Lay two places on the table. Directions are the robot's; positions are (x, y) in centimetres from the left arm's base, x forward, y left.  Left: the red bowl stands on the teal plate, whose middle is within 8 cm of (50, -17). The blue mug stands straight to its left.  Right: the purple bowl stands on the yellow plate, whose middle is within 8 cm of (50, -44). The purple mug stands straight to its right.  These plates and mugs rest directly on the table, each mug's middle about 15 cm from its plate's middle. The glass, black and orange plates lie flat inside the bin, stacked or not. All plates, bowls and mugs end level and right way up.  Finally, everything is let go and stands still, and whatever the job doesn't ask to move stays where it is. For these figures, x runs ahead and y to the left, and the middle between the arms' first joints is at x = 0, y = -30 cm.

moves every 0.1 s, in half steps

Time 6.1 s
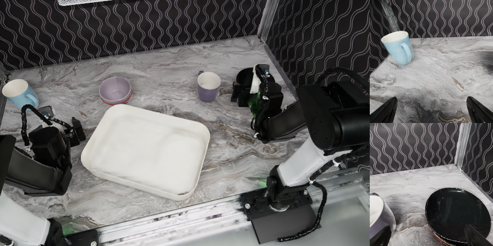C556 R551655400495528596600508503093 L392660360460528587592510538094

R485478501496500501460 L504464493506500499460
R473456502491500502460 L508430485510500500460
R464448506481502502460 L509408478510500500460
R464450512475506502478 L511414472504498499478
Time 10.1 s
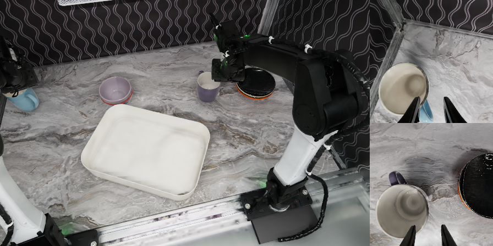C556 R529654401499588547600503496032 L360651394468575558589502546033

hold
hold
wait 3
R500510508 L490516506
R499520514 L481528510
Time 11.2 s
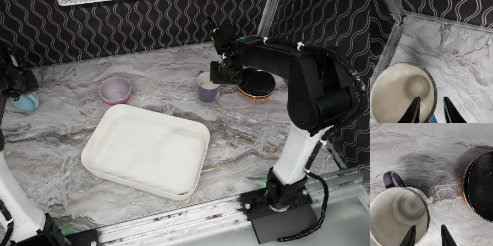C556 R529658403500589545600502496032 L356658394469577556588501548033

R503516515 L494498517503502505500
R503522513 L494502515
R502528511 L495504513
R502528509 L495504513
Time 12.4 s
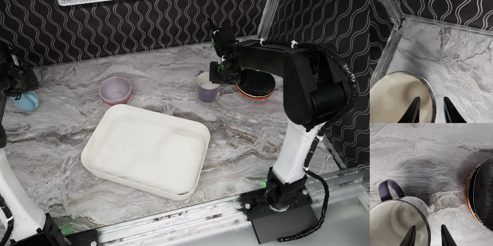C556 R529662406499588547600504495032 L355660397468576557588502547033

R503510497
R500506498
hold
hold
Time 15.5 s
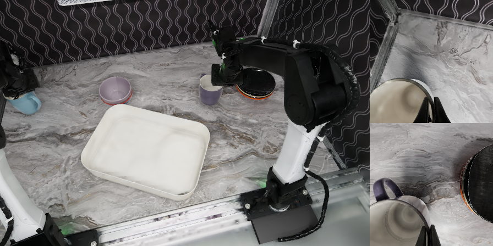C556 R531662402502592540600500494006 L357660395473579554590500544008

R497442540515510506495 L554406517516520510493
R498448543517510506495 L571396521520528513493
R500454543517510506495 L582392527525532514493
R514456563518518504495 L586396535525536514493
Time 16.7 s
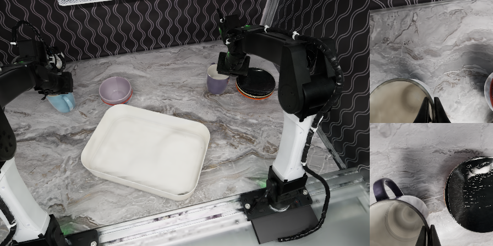C556 R538660412509591539598500478006 L393659396498582558600499505008

R502478546516512502495 L525452535525514508493
R503482548518514502495 L519460531523512507493
R503484548518514502495 L518464529519512507493
R501484548520512503495 L516472526517512506493
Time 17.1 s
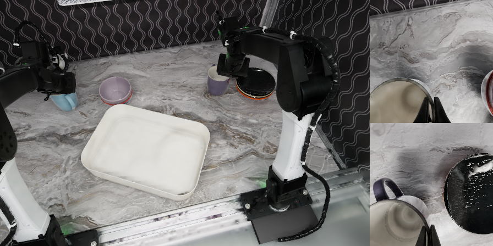C556 R539662412510592538597499476006 L394660397499580560600500502008

R499484547520512503495 L515478524518510504493
R500490545518510502495 L515482524516510504493
R499496541516510502495 L513488522514508503493
R500500537516510502495 L512494519511508505493
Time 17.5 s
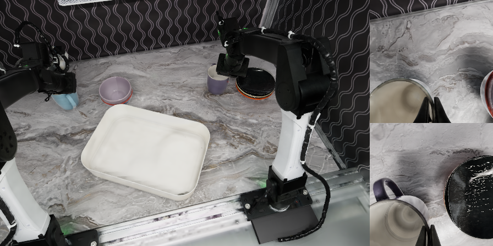C556 R539663414511591540597500474006 L395660398500578562600500500008

R500500535516510502495 L514500518511508505493
R501498531514508501495 L512500517509508504493
R499498529512506501495 L511500515507508504493
R500498527510506502495 L511500513505506503493
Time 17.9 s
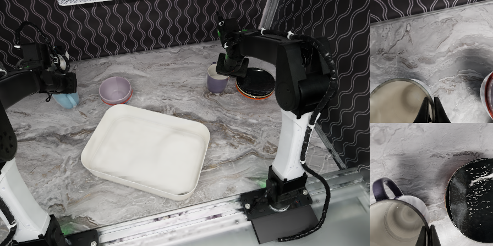C556 R539663415511590542596501473006 L395660399500577564600500499008

R500498525510506502495 L511500513505506503493
R500498525510506502495 L509500512505506503493
R500498525508506502495 L509500512505506503493
R501496523508506500495 L510500511505504503493
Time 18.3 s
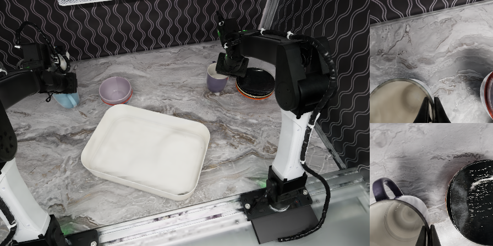C556 R538663416510589543596502472006 L395660399500577564600501498008

R502496517506504499495 L508500510504504501493
R501496515 L508500510
R501498513 L506500510
R501496513 L506500508
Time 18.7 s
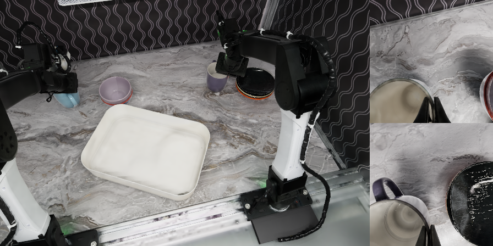C556 R538664417511589544596503471006 L396659400501576565600501497008

R500496510 L504500507
R500496508 L501500504
R501498506
R499498504
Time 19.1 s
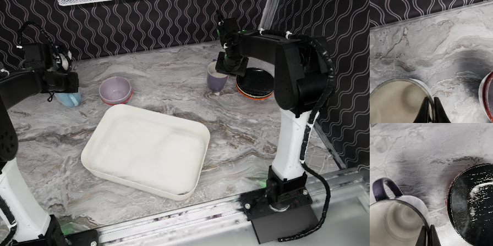C556 R539663418511589545596503471006 L396659400501576565600502497008

R500498502
hold
hold
R500498502500500500527 L500500502500500500525
R500498502500500500527 L500500500500500500525
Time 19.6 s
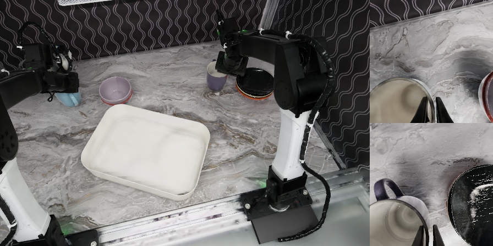C556 R538663419511588546595503470021 L396660401502576565600501496022

R500498498500500500520 L498500500500498500519
R502502492 L496492499
R502484490 L496476499
R504468491498500500500 L498464500503498503500
R504448491500500502500 L498454500
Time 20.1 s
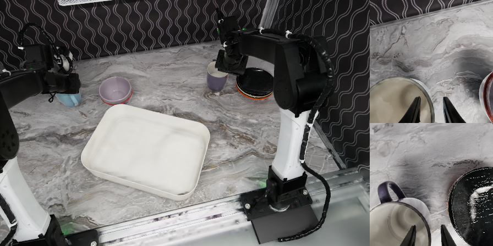C556 R538662420511588546595504470031 L397661401502576565600501496032

R506434491 L498444500
R510432484501504506500 L498430500
R511432478502506509500 L498418501506498501500
R515436471503508513500 L500414500508498502500
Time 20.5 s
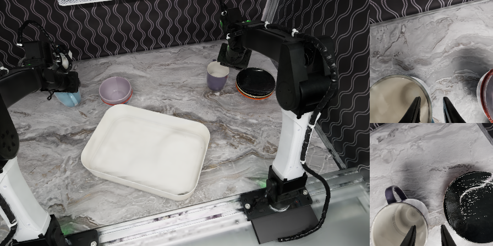C556 R540655420512588547594505467031 L397659400502578563600500496032

R518442469503508515500 L502412500510498500500
R530458458503514523500 L504420499510498500500
R542474444503520531500 L506430499508498500500
R549496433499524539500 L508438500508498500500
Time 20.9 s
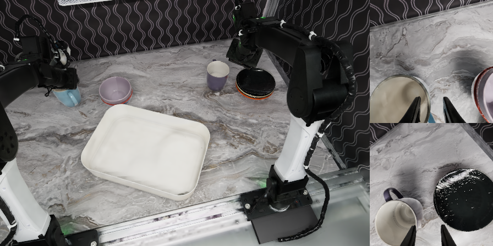C556 R547650415509587548590514458031 L398656400503578562600500496032

R545506439500526543500 L509440498510498500500
R535510449504526546500 L511438496512498501500
R530512452504526546500 L514436495515498499500
R526510453506526546500 L532436485515498497500
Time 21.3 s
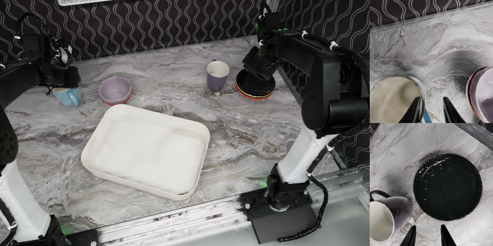C556 R557653407501589546576529442031 L400653399504578563600499496032

R527504457506526546500 L550442473515498495500
R527504455506526546500 L565458468514498491500
R527506455506526546500 L568470471515496489500
R530512452506526546500 L552482481512494491500
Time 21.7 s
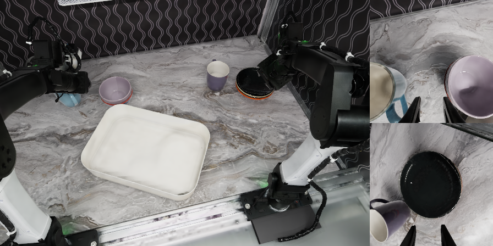C556 R566655401493587548557543430031 L412654393509577563600494494032

R530514452506526546500 L535488490512492493500
R512506466506514534500 L514476501513492497500
R504510474505510530500 L504480507511492498500
R497514479504504526500 L498484510510492500500
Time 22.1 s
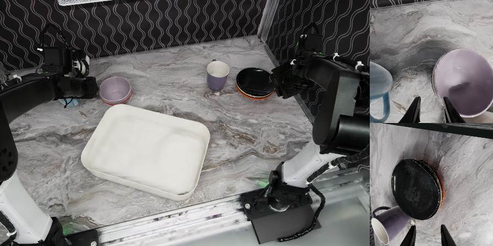C556 R572657396488586550539551423031 L417657392511577563599490494032

R494516480503502523500 L496486509508494502500
R494520482500502518500 L496494507506494501500
R486522489500498516500 L498496510506494501500
R482528490497496514500 L500498510506496501500
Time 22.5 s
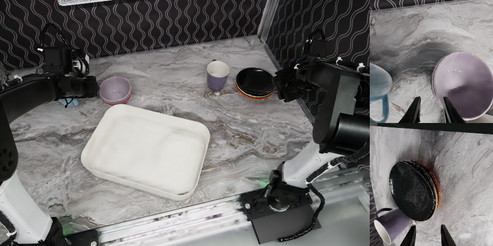C556 R574659395485584551533554422031 L417657392511576564599489495032

R484530488495496513500 L498502510503496503500
R482530490495498511500 L496506509503496503500
R481528492497498512500 L495508513503494503500
R481528493499498512500 L496506516504494501500
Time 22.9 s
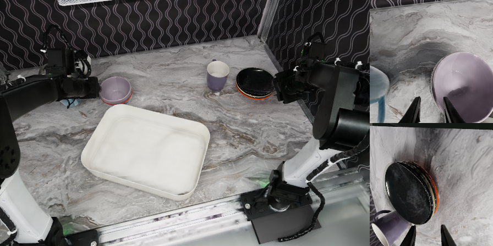C556 R574662396483584551530553421031 L418659393512576563599489495032

R481528495499498512500 L496506518504494501500
R481526495497498512500 L496502518506496501500
R481520493498496510500 L494492517507496504500
R481514492498496510500 L494486515507496504500
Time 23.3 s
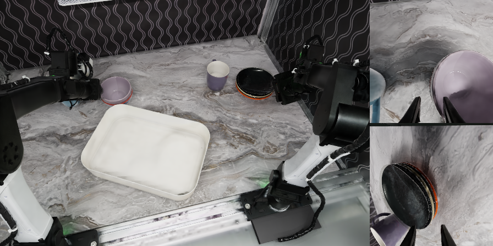C556 R574664397483584551528554420032 L418662394512577563599488496032

R480510489498494508500 L495482513507496504500
R480510489498494508500 L493484513507496504500
R480510487498494508500 L493484513507496504500
R480510487498494508500 L493484513507496504500
